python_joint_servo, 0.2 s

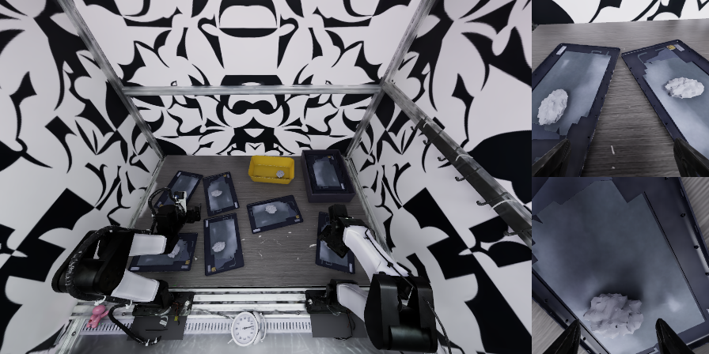R joints -3 70 36 -48 7 42, 194 -337 33, 9 -13 -99, -72 -69 2, 69. L joints -2 90 19 45 0 1, 374 295 52, 88 -3 -47, -4 -100 -2, 94. Camera -49 -55 801, 62 -1 -78, -1 -100 1
right.servo_j([-0.061, 1.228, 0.622, -0.840, 0.121, 0.735])
right.gripper.move(0.069)
left.servo_j([-0.036, 1.573, 0.334, 0.785, 0.003, 0.023])
left.gripper.move(0.094)

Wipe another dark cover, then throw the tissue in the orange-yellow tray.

right.servo_j([-0.074, 1.261, 0.595, -0.764, 0.110, 0.730])
right.gripper.move(0.070)
